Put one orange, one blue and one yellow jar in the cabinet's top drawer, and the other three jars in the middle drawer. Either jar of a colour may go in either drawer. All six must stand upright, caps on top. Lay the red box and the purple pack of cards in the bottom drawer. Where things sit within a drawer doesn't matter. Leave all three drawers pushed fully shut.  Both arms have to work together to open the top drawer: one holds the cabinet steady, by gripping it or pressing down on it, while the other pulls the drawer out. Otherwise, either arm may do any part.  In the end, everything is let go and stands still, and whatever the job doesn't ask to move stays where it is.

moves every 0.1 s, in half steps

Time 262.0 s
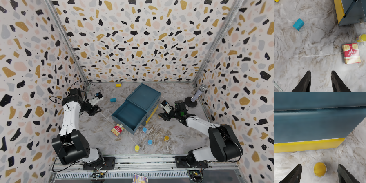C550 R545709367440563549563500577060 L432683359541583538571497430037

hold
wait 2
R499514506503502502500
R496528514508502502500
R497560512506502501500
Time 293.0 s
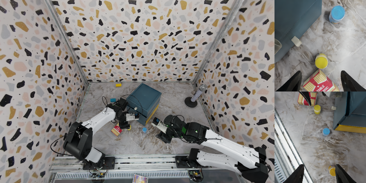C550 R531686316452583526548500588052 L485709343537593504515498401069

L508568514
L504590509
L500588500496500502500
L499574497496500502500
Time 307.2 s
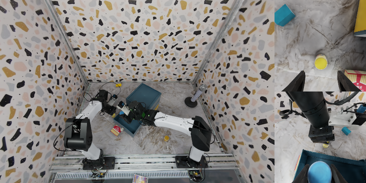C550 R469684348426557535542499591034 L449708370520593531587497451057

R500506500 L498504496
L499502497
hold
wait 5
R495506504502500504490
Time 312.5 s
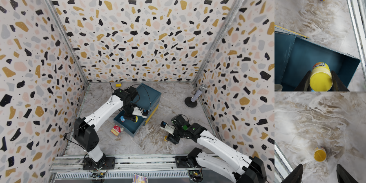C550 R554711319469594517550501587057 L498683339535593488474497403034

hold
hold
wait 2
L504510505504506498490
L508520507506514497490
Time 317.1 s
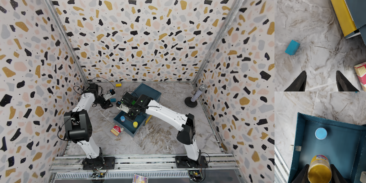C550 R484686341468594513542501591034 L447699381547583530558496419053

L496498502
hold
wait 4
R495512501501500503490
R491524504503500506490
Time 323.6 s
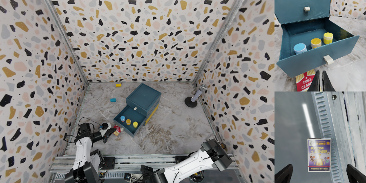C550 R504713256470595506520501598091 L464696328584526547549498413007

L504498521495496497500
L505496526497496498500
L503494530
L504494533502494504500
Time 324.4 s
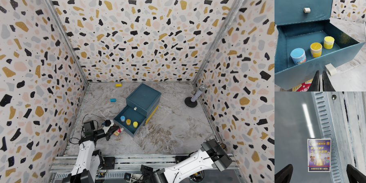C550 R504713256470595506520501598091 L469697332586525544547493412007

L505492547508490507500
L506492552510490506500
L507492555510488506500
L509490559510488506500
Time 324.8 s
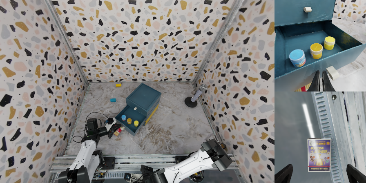C550 R504713256470595506520501598091 L472698336586526543546492412007

L512486563513488505500
L514484566516488505500
L513480568516486505500
L518476576519486504500
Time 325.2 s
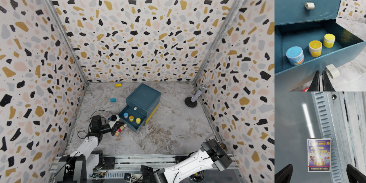C550 R504713256470595506520500598091 L477700340587528541546490412007

L522472585520484502500
L531466597521484503500
L535460606524484503500
L543458616525486501500
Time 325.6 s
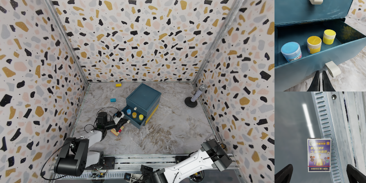C550 R504713256470595506520500598091 L483703348586531540545488412007

L547460621523486500500
R496522495500500504500 L539462607523488500500
R492542490499500506500 L531460590523488497500
R495564492 L522462573523488497500
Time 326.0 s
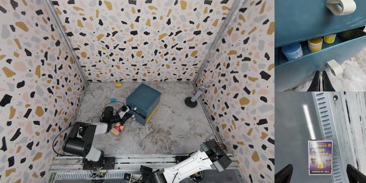C550 R503716255468595505520501598091 L490703359586531540545490411007

R500576496 L523466564520490498500
R501568498 L514464555520490498500
R498556496500498504500 L506464545518490497500
R499542497500498504500 L499464537518490497500
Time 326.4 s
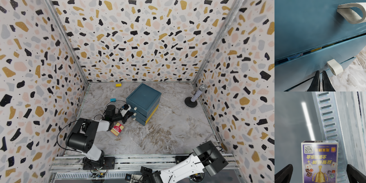C550 R504726255470595506520501598091 L493703362586531540545491411007

R503536499501498503500 L499466534517490498500
R504526500502498501460 L499466534517490498500
R504518500502498501460 L499466534517490498500
R504512500502498501460 L499468530515492497500
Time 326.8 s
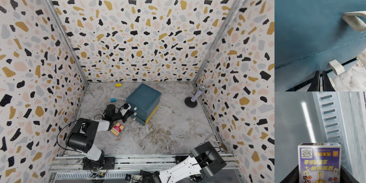C550 R504729255469595505520501598059 L492702364585530543547493412007

R506510501500498500460 L501474522513494498500
R506510501500498500460 L492484502507496500500
R506510501500498500460 L483492485504498500500
R511486504502498497490 L452508455493490512508
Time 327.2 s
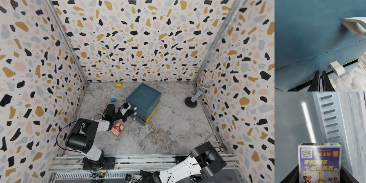C550 R504729255469595505520501598059 L492700365584529545549495413008

R519462507504500493490 L425528423481482521508
R531434546504510493490 L401558407463470536527
R538408585502520497490 L397586402446462549523
R543402628501532503490 L399602403435458555535
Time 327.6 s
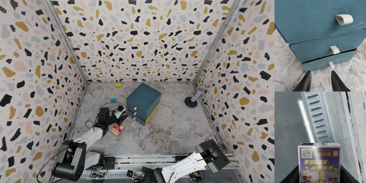C550 R507721262471595508526500597059 L479698357571541557563499422041

R550414659501542503490 L397612400430456556523
R564440660502540497490 L400606402432458553533
R568456649501538494490 L405592405437460549521
R552468605500526496490 L432564423452472534519
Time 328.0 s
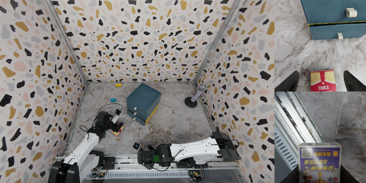C550 R513711289472595516551501586059 L465707347547567558578499438080

R537474568499516497490 L457544440465484521508
R520484528 L476534454472492512505
R514488508 L487528462480498507500
R509486501 L493522468484500504500
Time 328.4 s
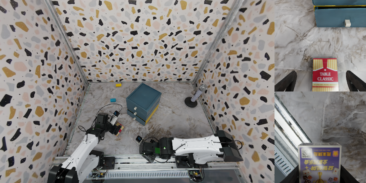C550 R516710294474595517556500583059 L461709344539574555582500443086

R506486501 L496518472485500503500
R506486501 L499516474487502502500
R505486503 L499516474488502500500
R503486502 L500514477488502500500
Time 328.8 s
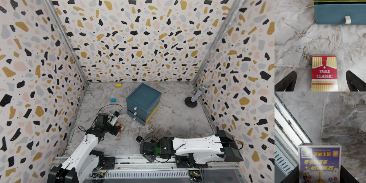C550 R516710295475595517555500584059 L461710342538576553582499443086

R502488501 L501512482491502499500
R500494500 L500510488494502499500
R497496501 L501506494
R496496500 L502504497
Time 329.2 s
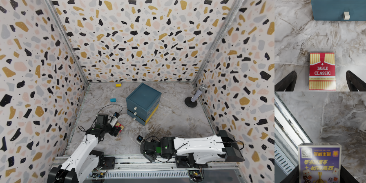C550 R517709295474595516555500584059 L461711340538577551582497442086

R496496500 L504502498
R496496500
R496496500
R496498500
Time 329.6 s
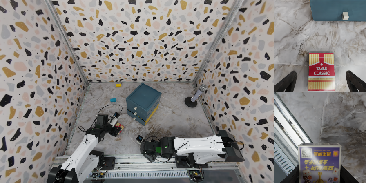C550 R517709295474595516555500584059 L461711340539577550581497442086

hold
hold
hold
hold
hold
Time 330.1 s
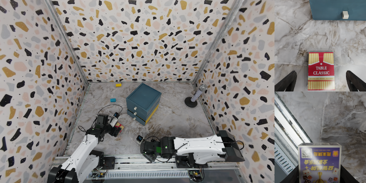C550 R517708295474595517555500584059 L461711340539577550581497442086

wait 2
L502506508504502500500
L505514512507504500500
L505536512507504500500
L505550512507504500500
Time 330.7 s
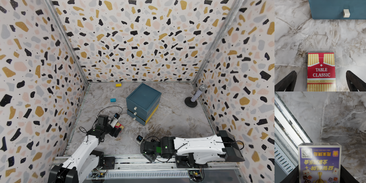C550 R517708295474595517555500584059 L462715340539577551581497441086

L504552509
L503540511507502500500
L503524518510502499500
L504516521510500499500
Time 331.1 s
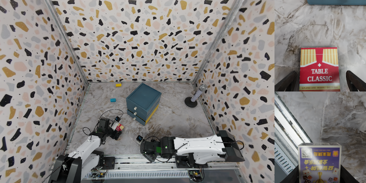C550 R516708295474595517555501584059 L462725339539578549581496441086

L502520513507500500500
L500524504503500499500
L500514504502500501460
L500504507502502501460
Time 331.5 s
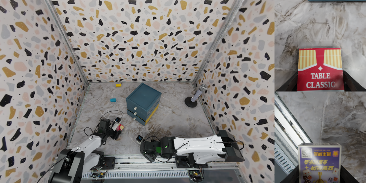C550 R516708295474595517555501584059 L462728340539577550581497441067

L499504502500500500460
L499504502500500500460
L500490493495504501460
L500476484492506502460
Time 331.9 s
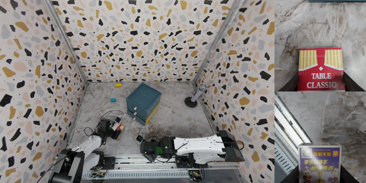C550 R516708295474595517555501584059 L462727339539578549580497441065

L485448505495506501490
L471422534503506499490
L436426578510498499490
L411446601510494499490
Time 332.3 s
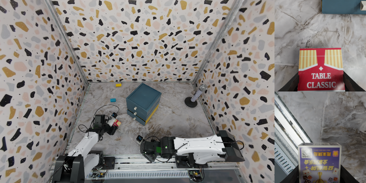C550 R516708295474595517555501584059 L454718346537577552583498444065

L402474596504490500490
L406486589500490500490
L434478568507494500490
L455472557510496499490
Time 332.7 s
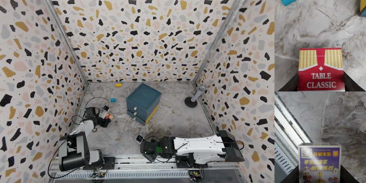C550 R516708295474595517555501584059 L438719357532579552588496453065

L482476534508502498490
L496480523507504500490
L501480519507504500490
L500480516507504500490
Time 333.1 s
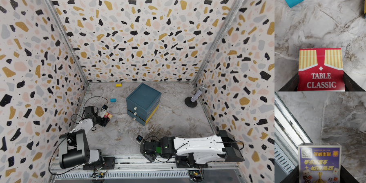C550 R516708295474595517555501584059 L437719359532579552588496453065

L499480518507502500490
L500480516507502500490
L501482514505502499490
L501488510
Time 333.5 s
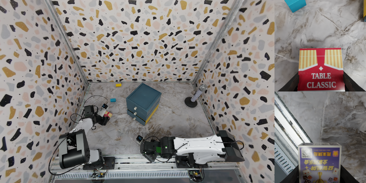C550 R516708295474595517555501584059 L437717361532578554588497453065

L500494504
hold
hold
hold
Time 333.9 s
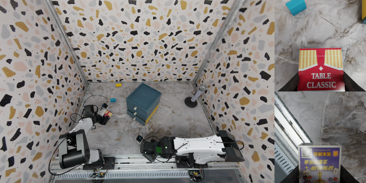C550 R516708295474595517555501584059 L437716361533577554588497452065

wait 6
L499508506503500502490
L498516511506500501490
L498538511506500501490
L499556506
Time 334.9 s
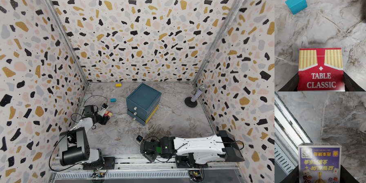C550 R516708295474595517555501584059 L436719362533577555588497452065

L502556497
L500540496502500501490
L500520500
L501516503
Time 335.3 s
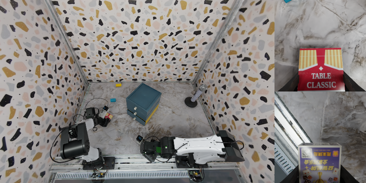C550 R516708295474595517555501584059 L437725361533578554588496452065

L501516498
L501514494
L503510495500500500523
L503508495500500500523
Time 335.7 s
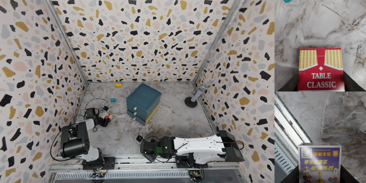C550 R516708295474595517555501584059 L437726362533577555588497452076

L501508494500500500521
L502510492
L505504484494500499500
L505496480489500498500
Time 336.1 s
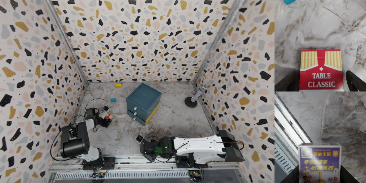C550 R516708295474595517555501584059 L437726362533577555588497452086

L507472481492498498500
L506446485495496497500
L520424498505494496495
L536416505511494493495
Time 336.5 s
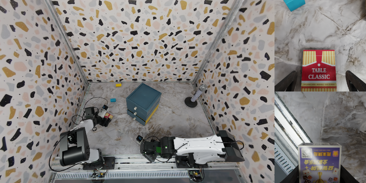C550 R516708295474595517555501584059 L438718361533575557588497452084

L575442495516494489486
L602462488521494484489
L622484479525494482482
L621488483530490481488
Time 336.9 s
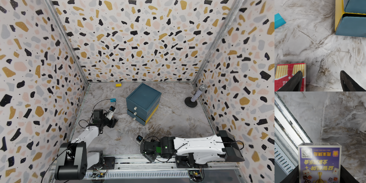C550 R516708295474595517555501584059 L458715356542567561584496447063

L618478493535490479482
L617468499541488478488
L607466503538490478485
L599472500533492480491
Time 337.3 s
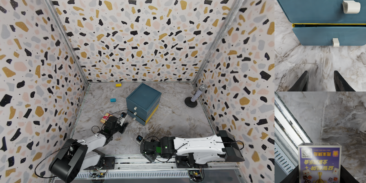C550 R516708295474595517555501584059 L480716350552557564579496439043

L568480503523492485493
L546486501518494490500
L517482510514492492500
L502484513510490494500
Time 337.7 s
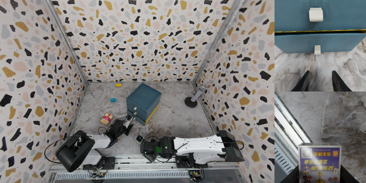C550 R516708295474595517555501584059 L489717348555551566578497437039

L496484511508490495500
L495488509506492497500
L496492507505494499500
L494494506505494499500
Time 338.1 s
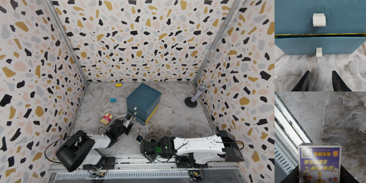C550 R516708295474595517555501584059 L488716349555549567579497438039

L497494505503494499500
L498496503
hold
hold
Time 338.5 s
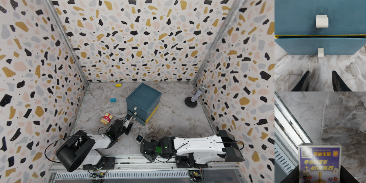C550 R516708295474595517555501584059 L488715349553549569580497440039

hold
hold
hold
R502500501500500500507 L512500514502502497500
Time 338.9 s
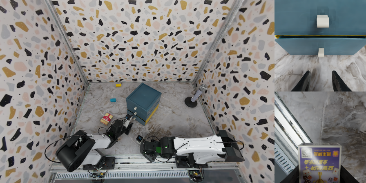C550 R516708295474595517555501584059 L488715349553549569580497440039

L522502529505502496500
L533510543
L539508553504500498500
L538500550505500496500
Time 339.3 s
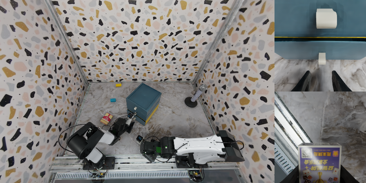C550 R516708295474595517555501584059 L491719355552550569580497441039

L535496544
L522498527
L511500513
L506500506501502498495
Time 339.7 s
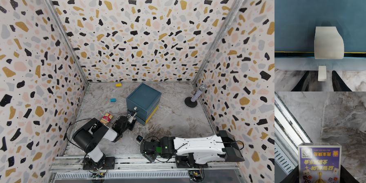C550 R516708295474595517555501584059 L494719359553549569580497441038

L506498506500502500495
L504500505500502500494
L504500505500502500494
L502504501500502500494
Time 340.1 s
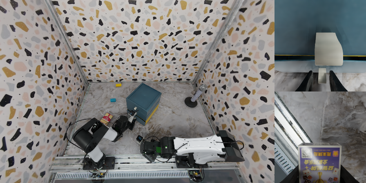C550 R516708295474595517555501584059 L495719359553548570580497440029

L503504499499502502494
L503502499500502500494
L503500499500502500494
L500500500500500500494
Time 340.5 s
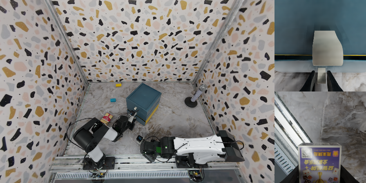C550 R516709295474595517555500584059 L495719359554548569580497440021

L500500500500500500494
L489506487495500504494
L480514472490500508494
L463516448486500512494
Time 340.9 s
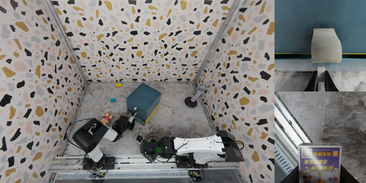C550 R516709295474595517555500584059 L494719358553550568580497440013

L447518429482500515495
L439520422481498517495
L441520426482498515495
L446520434482498515495
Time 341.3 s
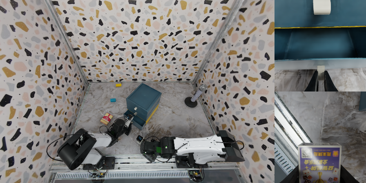C550 R516708295474595517555501584059 L488719347552557564579497439012

L449520437483498513507
L450520443483498513500
L451520446484496511500
L453520449484496511500
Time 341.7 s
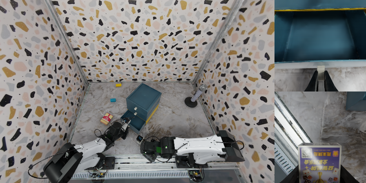C550 R516708295474595517555501584059 L482719340549562561579497439012

L453520449484496511500
L455520450486496512500
L457520451486496512500
L457520454487496511500
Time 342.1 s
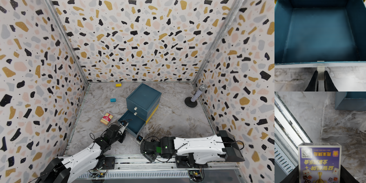C550 R516708295474595517555501584059 L477719333547566558579497439012

L457520454487496511500
L457520454487496511500
L457520454486496512500
L462512462489496507500
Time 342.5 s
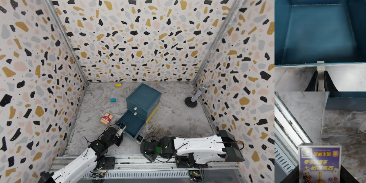C550 R516708295474595517555501584059 L473719327545569556579497439012

L467502469492496505500
L477502480495496504500
L485502489
L490502497498496503526
